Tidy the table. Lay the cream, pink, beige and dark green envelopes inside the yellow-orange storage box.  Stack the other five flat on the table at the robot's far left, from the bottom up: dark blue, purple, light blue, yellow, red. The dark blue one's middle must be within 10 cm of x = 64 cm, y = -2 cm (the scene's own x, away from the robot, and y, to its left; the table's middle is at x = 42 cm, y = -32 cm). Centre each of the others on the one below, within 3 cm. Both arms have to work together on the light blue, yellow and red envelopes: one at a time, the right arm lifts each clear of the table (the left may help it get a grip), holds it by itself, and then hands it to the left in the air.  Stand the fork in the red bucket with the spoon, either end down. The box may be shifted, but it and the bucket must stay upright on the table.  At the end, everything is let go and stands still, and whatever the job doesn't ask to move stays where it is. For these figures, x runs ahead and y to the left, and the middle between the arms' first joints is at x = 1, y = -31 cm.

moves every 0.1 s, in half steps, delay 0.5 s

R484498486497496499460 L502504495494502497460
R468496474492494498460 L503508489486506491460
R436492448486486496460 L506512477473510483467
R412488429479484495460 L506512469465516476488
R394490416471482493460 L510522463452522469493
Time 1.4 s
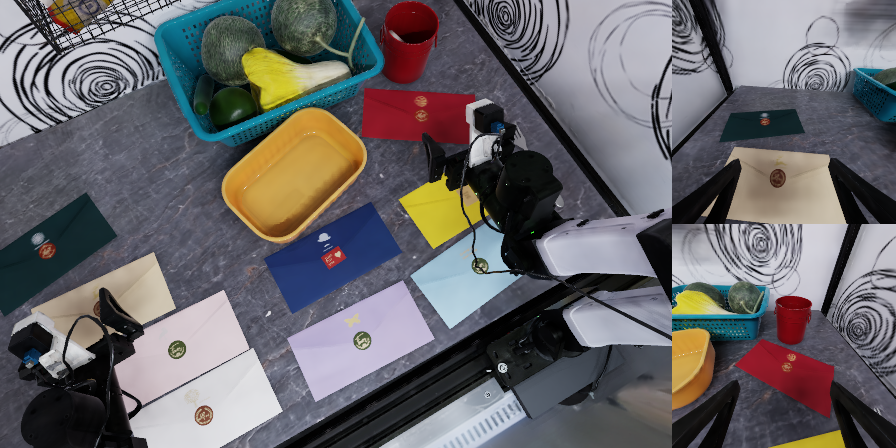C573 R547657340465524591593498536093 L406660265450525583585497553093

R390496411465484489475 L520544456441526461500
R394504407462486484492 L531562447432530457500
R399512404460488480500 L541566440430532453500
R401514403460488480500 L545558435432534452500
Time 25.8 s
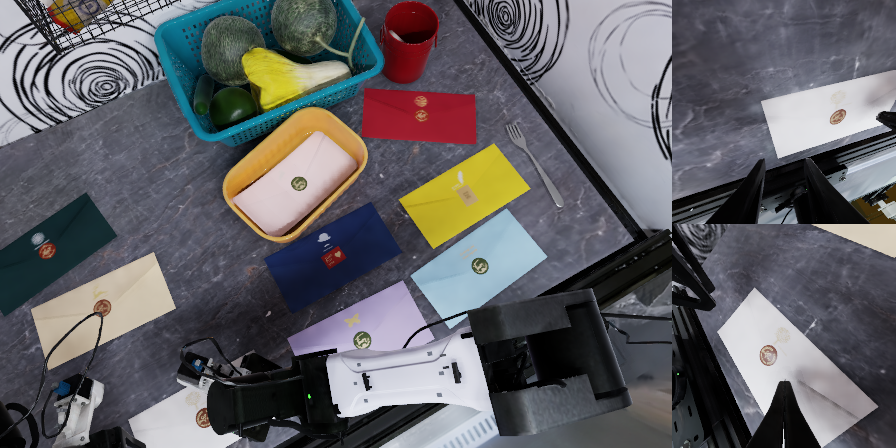C573 R455678233435575486524537590000 L426672213525597499591477533043

R494500489 L514496493498498492500
R496502493 L510496497499498494500
L507496501
L505498502
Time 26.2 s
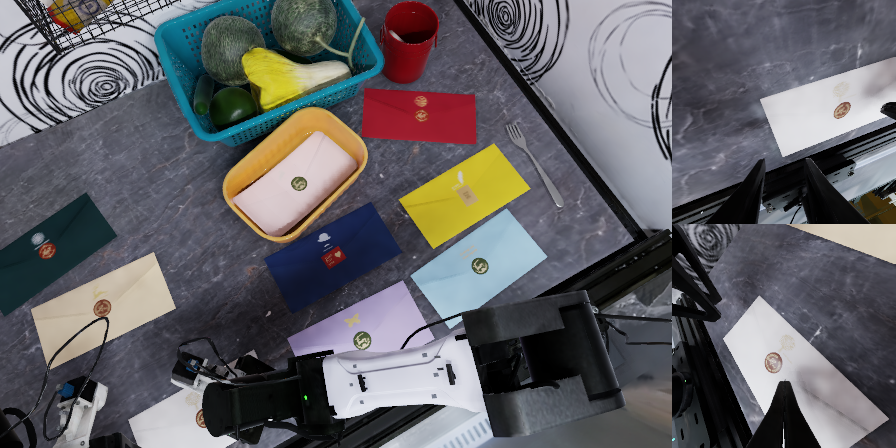C573 R453678232433573486524539589000 L425673212526597498593475527043

L502498504
hold
hold
hold
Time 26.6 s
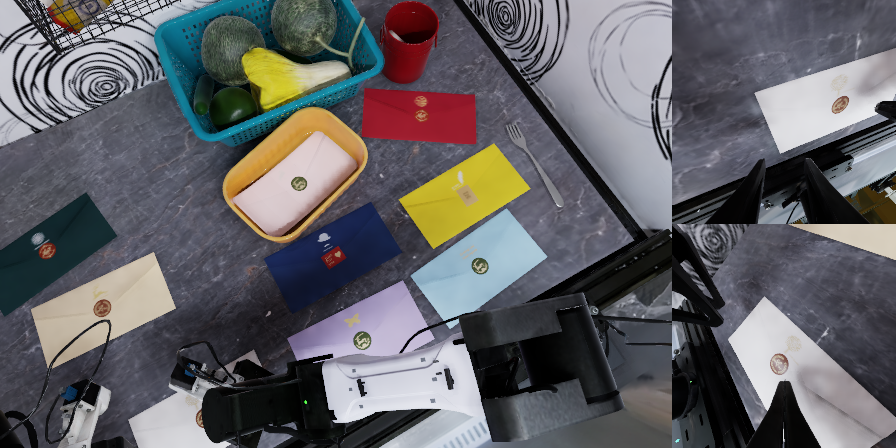C573 R453677230432572485523541588000 L427672211529596496593473527043

hold
R489514501 L492516502
R478530501 L486534503
R480528501 L486544503
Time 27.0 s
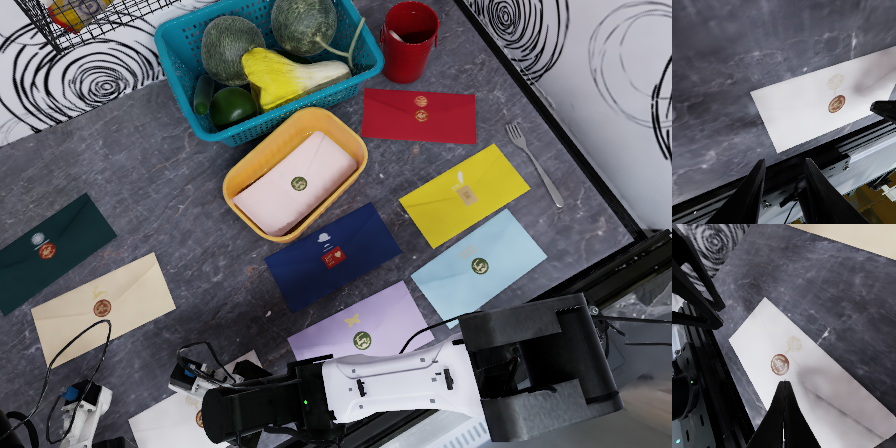C573 R453677230432572485523541588000 L427672211530595497592472527043

R490516503 L488548504
R497506504 L489542506506504506500
R495506503 L488538507506504508500
R497510504 L486530507505504509500
R500514504 L485524506505502509500
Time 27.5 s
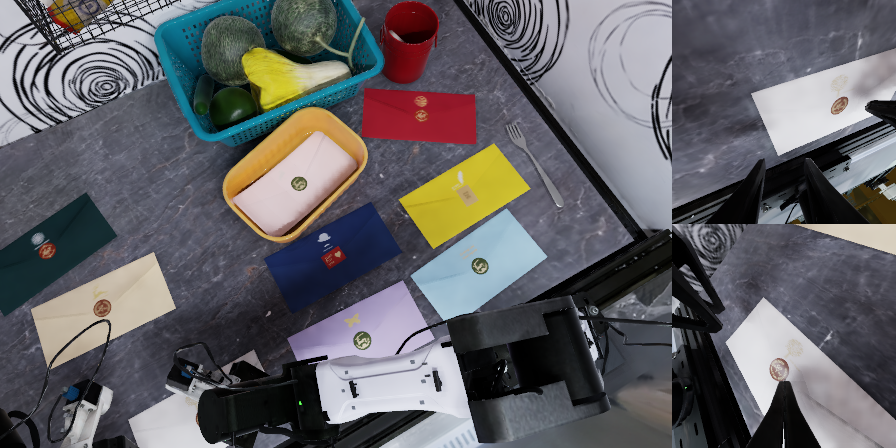C573 R451680230432572485524540588000 L427674211532595496591471528043

R528552510503500485500 L488516507504502507500
R556590516506500469500 L491512505503502505500
R556586516507500471500 L496508505
R556582516507500471500 L500508504
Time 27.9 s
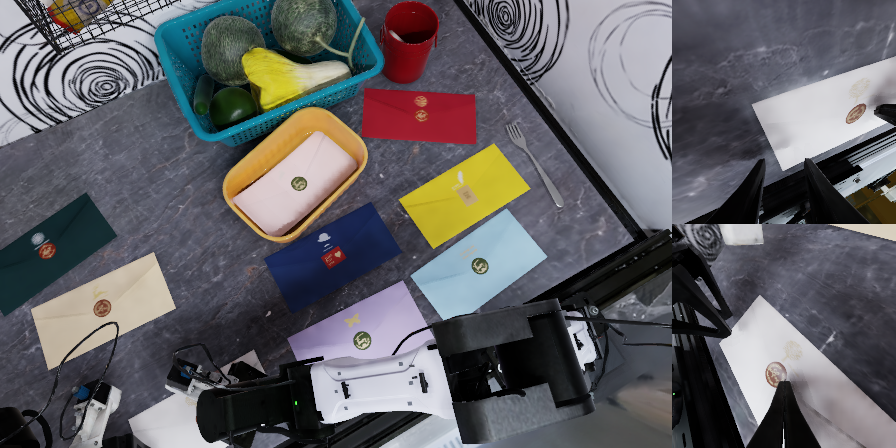C573 R450682230432572485524540588000 L427680211532595496591470528043

R559582517506500469500 L508506507
R559582517508500468500 L515506510
R560582516508500468500 L521506514
R559582517508500468500 L526508515
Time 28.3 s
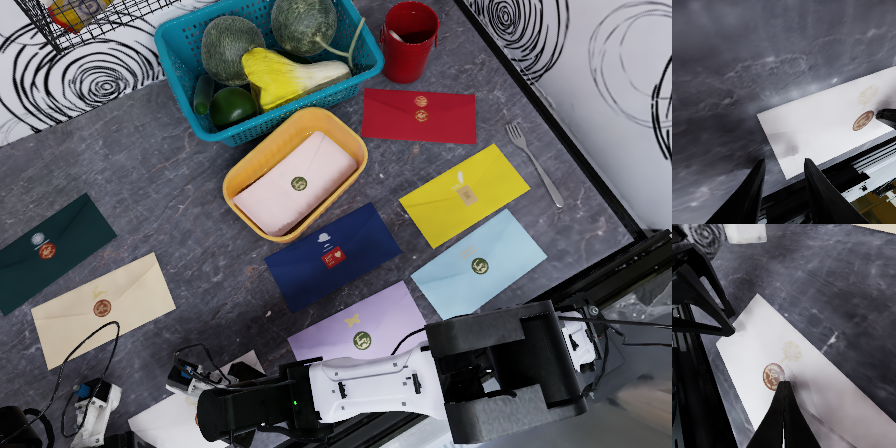C573 R449684230432572485523541588000 L426682211530595497592471528043

R560582516508500468500 L529506516
R559582517508500468500 L530506518
R560582516508500468500 L526508527509496504500
R560582516506500469500 L526508541520494503500
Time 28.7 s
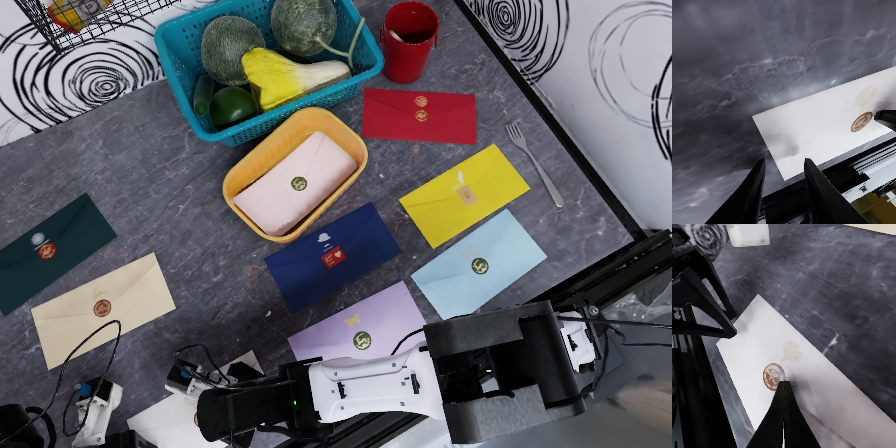C573 R449684230431571485523541588000 L427682212530595497592472527043

R560582516506500468500 L525506534536488504500
R562582515506500468500 L522502529550486505500
R561582513506500468500 L526498527563484503500
R561582513506500468500 L527494526569484502500
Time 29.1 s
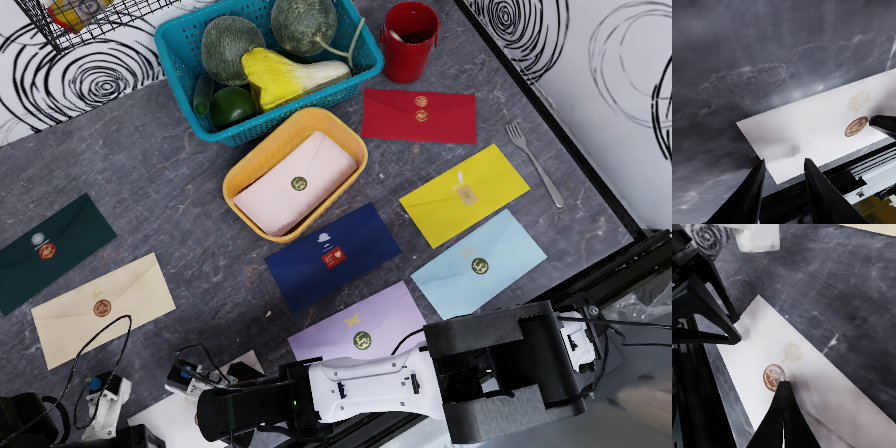C573 R449684230431571485523541588000 L429682213528596496593474527043

R562582515506500468500 L525490518563482499500
R562582515506500468500 L525488509554478494500
R562582515506500468500 L524482515541470487500
R562582515506500468500 L518476522529462487500
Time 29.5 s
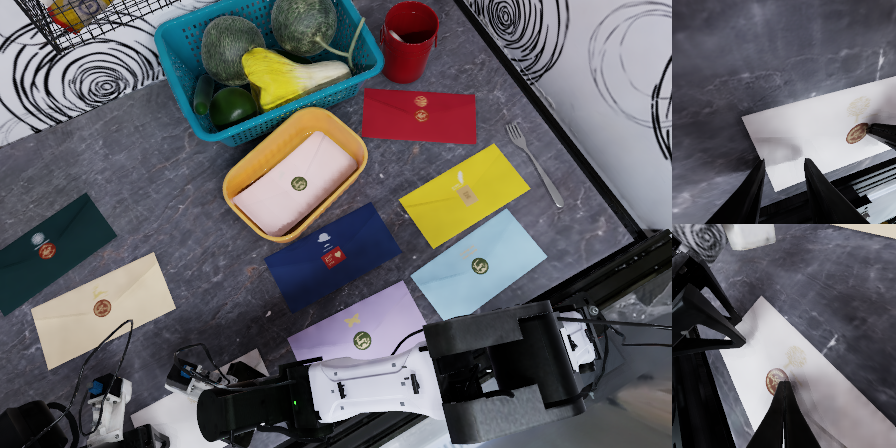C573 R449684230431571485523541588000 L430683215519598509593479530043

R562582515506500468500 L516470526523458483500
R562582515506500468500 L515468524518452479500
R561582513506498468500 L518472517517460480500
R561582513506500468500 L520474512514466479500
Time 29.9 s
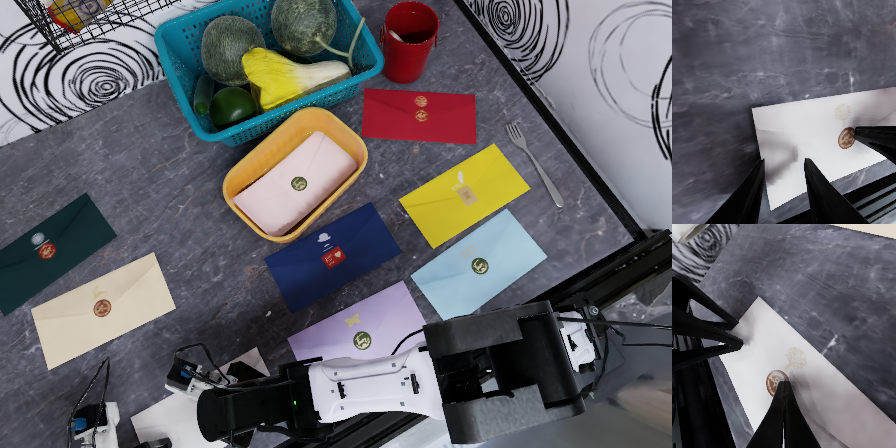C573 R449684230431571485523541588000 L432683214511592537589474538043

R562582515506500468500 L525478509509486484500
R562582515506500468500 L529480507507502487500
R562582515506500468500 L520480503504518491500
R561582513506500468500 L505472502505530497500
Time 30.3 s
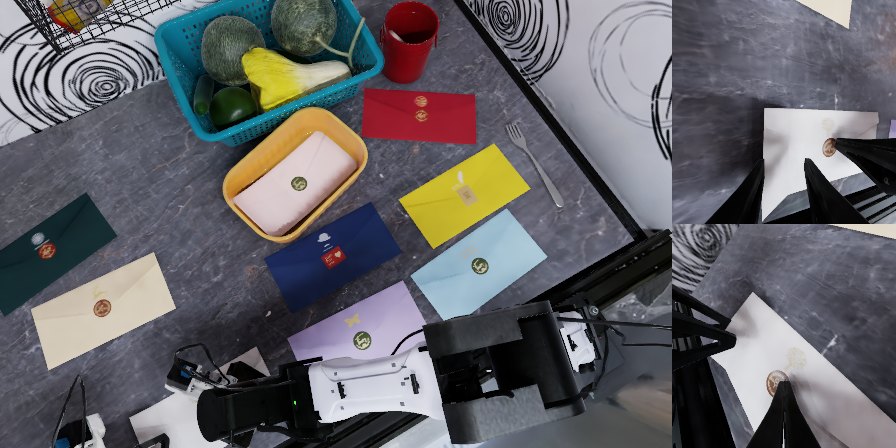C573 R449684230431571485523541588000 L432678216505588548578466553043

R562582515506500468500 L488470504506534503500
R562582515506500468500 L477474503508532507500
R562582515506500468500 L464486496510524511460
R562582515506500468500 L452496491510518511460
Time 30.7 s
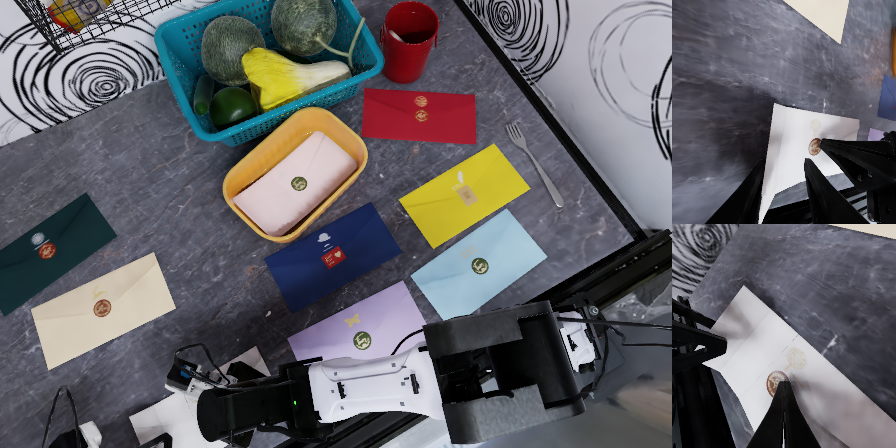C573 R449684230431571485523541588000 L435676217506586551571460559043

R562582515506500468500 L461494496509514513479
R561578513506500468500 L471488502508512516500
R536530508504500482500 L473480505506510520500
R509480504501498497500 L473476505503506519500
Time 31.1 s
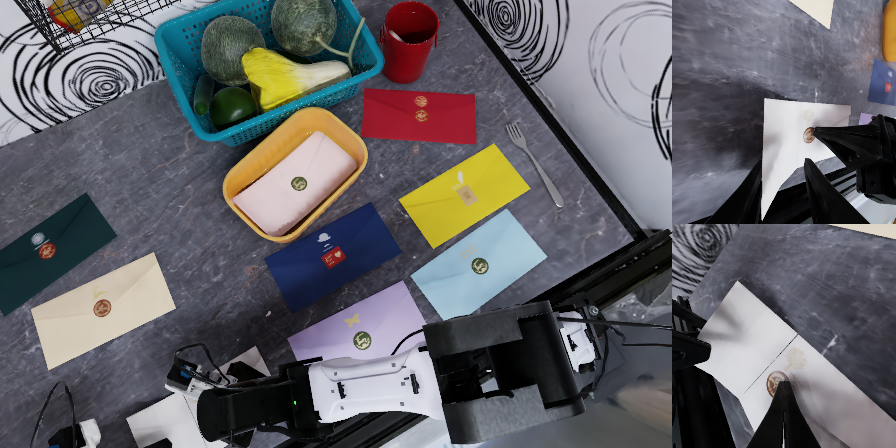C573 R449684230431571485523541588000 L435673215517585549574456550032

R522456507 L472480506503506519498
R535434511 L472486506503504519498
R535438511 L472490506503504519498
R520442508 L475492504501504515498
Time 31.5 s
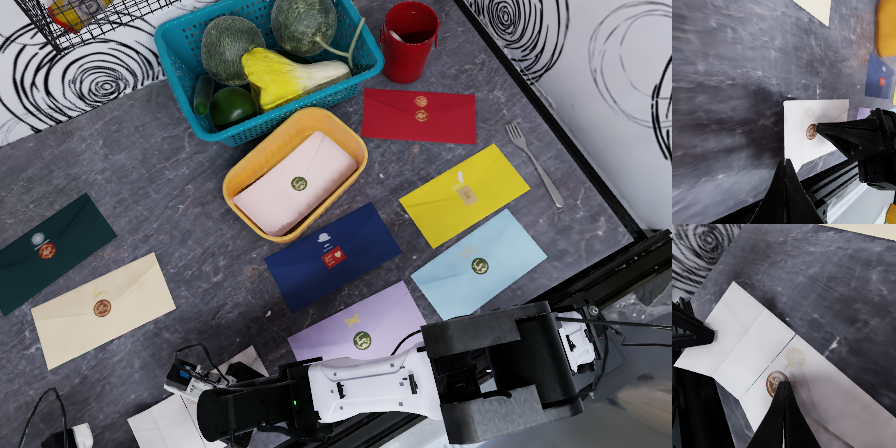C573 R448684230430570485523541588000 L433674214523583550575452546003

R506456506 L477492503501504515498
R505468504 L477494503501504515498
R502466504 L481496503502502512498
R499466503 L488498502500502509498
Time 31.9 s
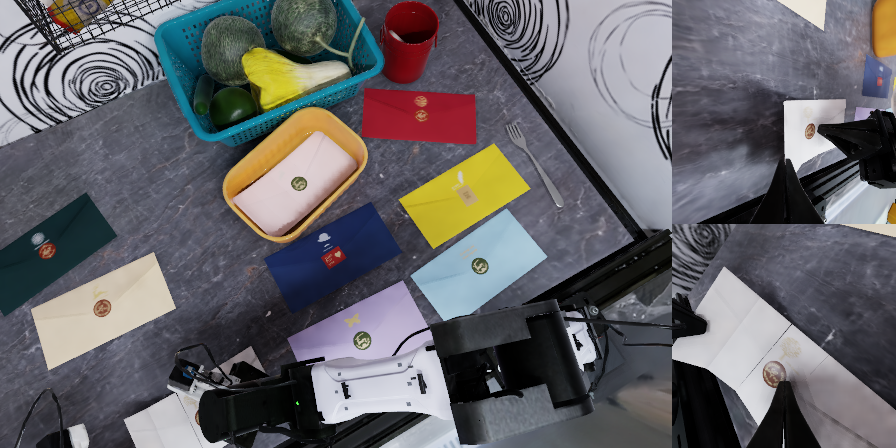C573 R451682230433573486524540589000 L433672214522583551576453545003

R498470501 L491500500
R499484498 L496500500
hold
R500506500
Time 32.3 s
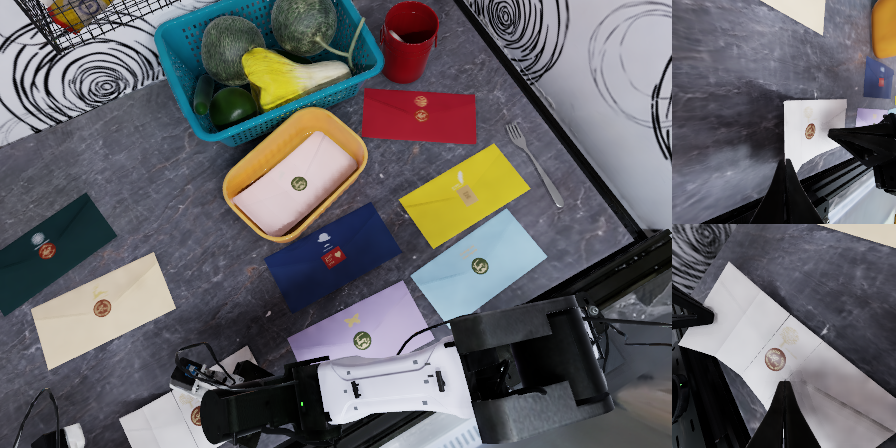C573 R453679230434574486525539589000 L431671214519584551578455544003

R498506501
R498504501
R498504501
R498504501
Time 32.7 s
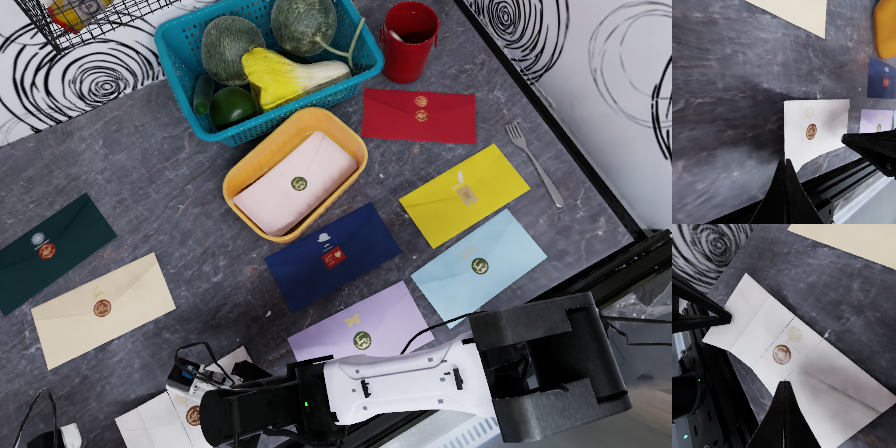C573 R453675230432572485523541588000 L430671214517584551579457544003

R499504503
R498504501
R498504501
R498504501
R498504501
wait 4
R516498514503500496500 L503484510505496493498
R534494525505500493500 L507466521510494488498
R571484548509500486500 L514432543519488476498
R597464564513500482500 L527404563528484463498
R615444577516498483500 L538378577535478450498
R623440582517496480500 L546362587541474440498
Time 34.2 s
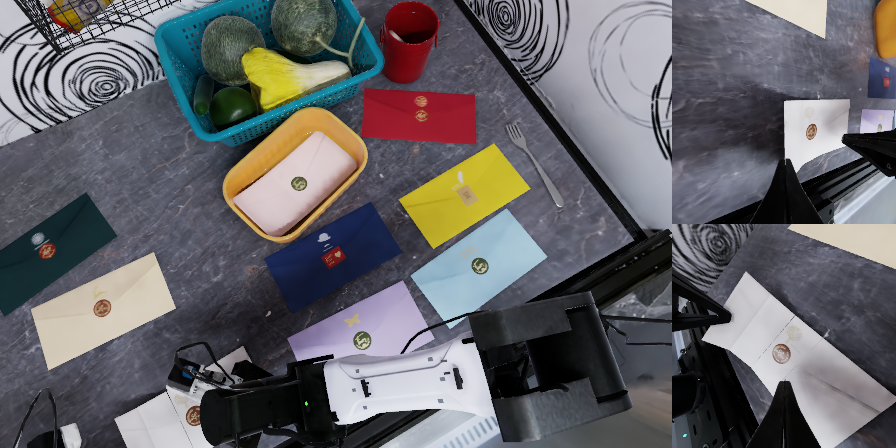C573 R453675230432572485523540589000 L430671214517584551579458544003

R635456585518496475500 L549354589542472435498
R644468584520494469500 L549350592542472430498
R650476583521492466500 L547350593541472428498
R654476581520492465500 L542352596542472430498
